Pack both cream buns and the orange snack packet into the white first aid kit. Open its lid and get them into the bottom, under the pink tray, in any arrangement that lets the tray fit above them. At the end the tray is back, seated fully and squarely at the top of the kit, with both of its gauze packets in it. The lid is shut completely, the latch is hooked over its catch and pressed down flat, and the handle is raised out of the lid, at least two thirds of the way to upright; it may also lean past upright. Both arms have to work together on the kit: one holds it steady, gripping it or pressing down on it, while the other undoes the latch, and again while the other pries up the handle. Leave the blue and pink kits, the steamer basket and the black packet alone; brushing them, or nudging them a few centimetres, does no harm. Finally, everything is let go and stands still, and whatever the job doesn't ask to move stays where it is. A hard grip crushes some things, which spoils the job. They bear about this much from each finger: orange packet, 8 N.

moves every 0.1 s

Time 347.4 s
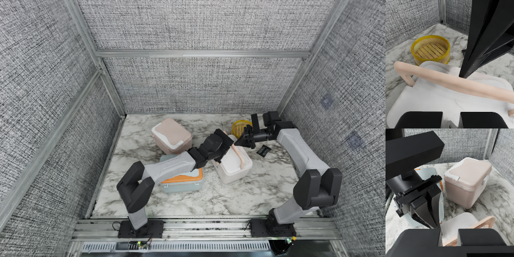C550 R552668365409541511513502599000 L542682361568551553562500422000

R502505501498501497500 L484541488492501510500
R503505501498501497500 L484541488492501510500
R503504502 L484541488492501510500
R502503502 L484541488492501510500
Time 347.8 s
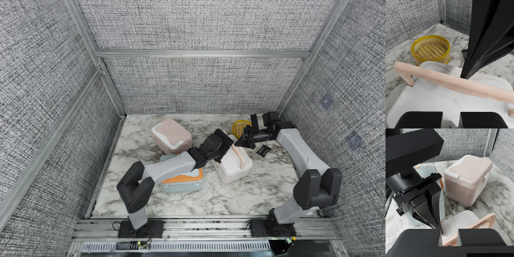C550 R552668365410543511513503599000 L542682361568551553562500422000

R501502503 L484541488492501510500
R501501503 L484541488492501510500
R500501503 L484541488492501510500
R500500503 L484541488492501510500
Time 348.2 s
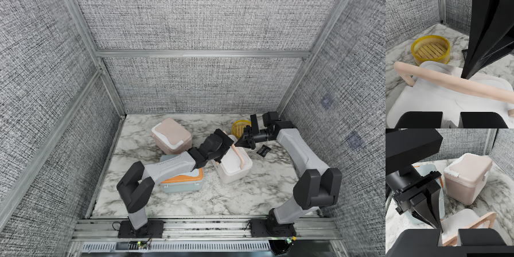C550 R553669365411544511514504599000 L542682361568551553562500422000

R500500503 L484541488492501510500
R500499502 L484541488492501510500
L484541488492501510500
L484541488492501510500
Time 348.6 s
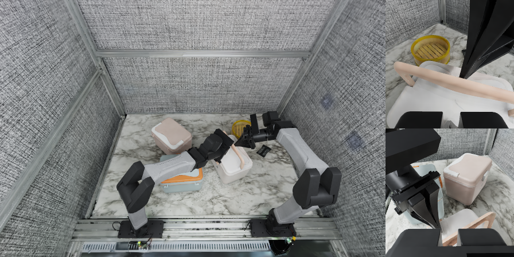C550 R553669365411544511514504599000 L542682361568551553562500422000

L484541488492501510500
L484541488492501510500
L484541488492501510500
R511499505500502500500 L486532489492501510500
R522498510500503500500 L488522491492501510500
R531495518501510499520 L491512493493501509500
